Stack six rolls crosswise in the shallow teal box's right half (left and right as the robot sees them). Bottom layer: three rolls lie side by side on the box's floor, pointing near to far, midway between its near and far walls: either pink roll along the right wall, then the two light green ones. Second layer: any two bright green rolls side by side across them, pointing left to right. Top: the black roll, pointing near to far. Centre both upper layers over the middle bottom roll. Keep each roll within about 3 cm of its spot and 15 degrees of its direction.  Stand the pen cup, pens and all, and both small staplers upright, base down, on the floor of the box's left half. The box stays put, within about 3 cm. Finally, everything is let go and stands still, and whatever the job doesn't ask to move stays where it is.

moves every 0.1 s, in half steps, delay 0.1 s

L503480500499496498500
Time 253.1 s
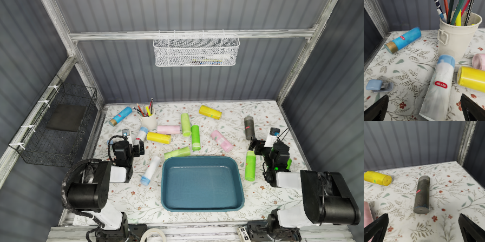C550 R598689386507526596599506491097 L434700388486540590599508512096

L505462504498490497500
L525452514493478490500
L542448524488466484500
L551472525481456477500
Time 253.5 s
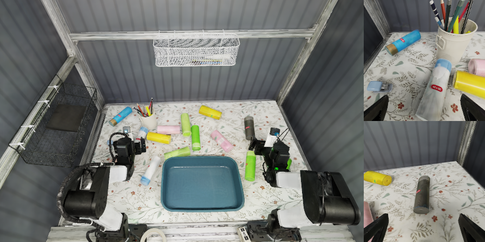C550 R598689386507526596599506491097 L440693391484541589599504516096

L544498512475450473500
L534520505471446471474
L531536502469446471474
L533536501469448468486
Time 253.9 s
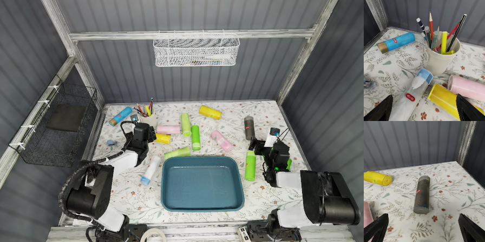C550 R598689386507526596599506491097 L451689398475552582593491535071

L534528499471450467500
L536526498472454466500
L536526496471456464500
L538530494469458465500
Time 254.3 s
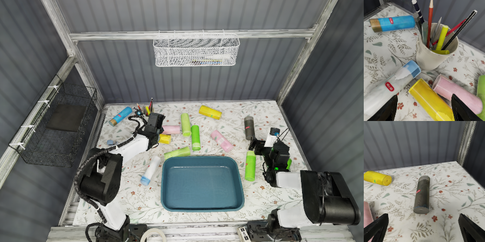C550 R598689386507526596599506491097 L460690402472565571581478553071

L542530494468460464500
L547532493468462464500
L550532490467464462500
L552534489467464462500
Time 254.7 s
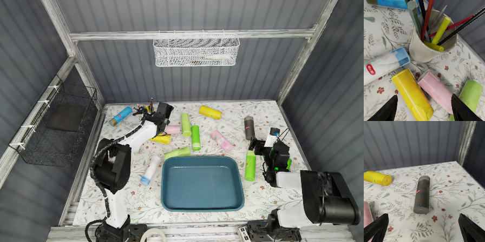C550 R598689386507526596599506491097 L468690407475577559565468569071

L553534491467464462500
L553534491466464463500
L554534490466464463500
L555536487466464463500
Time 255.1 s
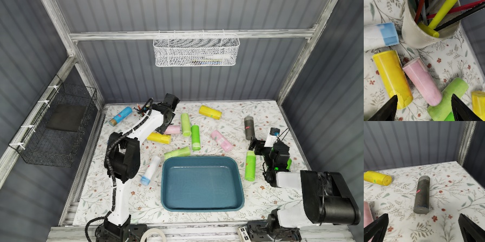C550 R598689386507526596599506491097 L478691412484586548545463581071

L554538485466464463500
L551540485466464468500
L545542484470466473500
L537540480472472479500
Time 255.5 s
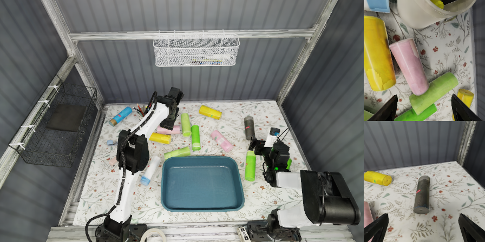C550 R598689386507526596599506491097 L486694416495592539523463590071

L521536472476480488500
L513536473478484491500
L506536478481488494500
L507536485485490496500
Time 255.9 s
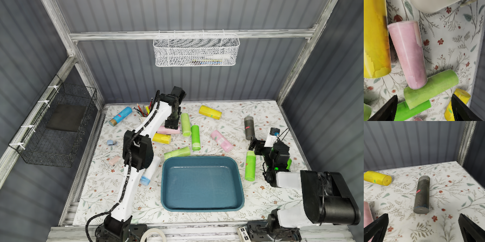C550 R598689386507526596599506491097 L490696415499594533512467594071

L506538488485490496500
L503538488486490498500
L503536490488490497500
L502534489488490497500
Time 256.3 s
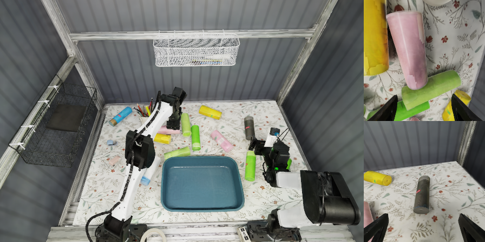C550 R598689386507526596599506491097 L492699416501595532507468595071

L500530490489494498500
L497524490488496501500
L496522488490498503500
L494520485491498504500
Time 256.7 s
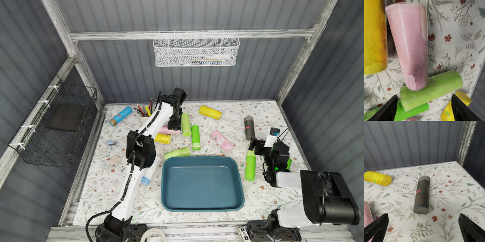C550 R598689386507526596599506491097 L493700417503595531504468595071

L491522482489498506500
L491522482489498506500
L491518484491498504500
L494516489492500503500
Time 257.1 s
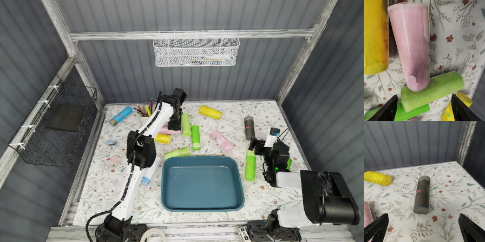C550 R598689386507526596599506491097 L492701416502596529504471596071

L495512494
L498508497
hold
L500496503
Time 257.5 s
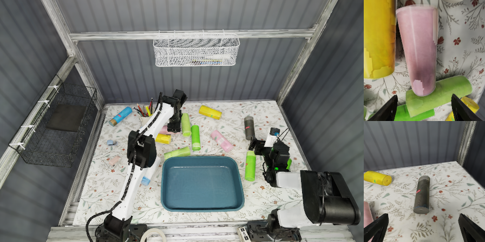C550 R598689386507526596599506491097 L492704414500597526504474597071

L501494504
L501494504
L502494503
hold
hold
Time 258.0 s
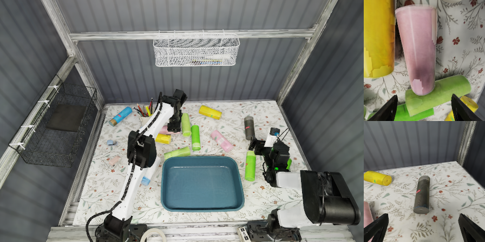C550 R598689386507526596599506491097 L492703415501596527504473596071

hold
L492510499500492500493
L483522497502482499493
L484536502500484500500
L490526510504488499500
L496504528513492498500
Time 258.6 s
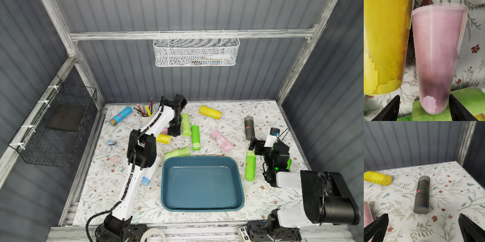C550 R598689386507526596599506491097 L491711413499598522500478598065

L493514525509494498500
L487520517506496501500
L487518512
L486526508
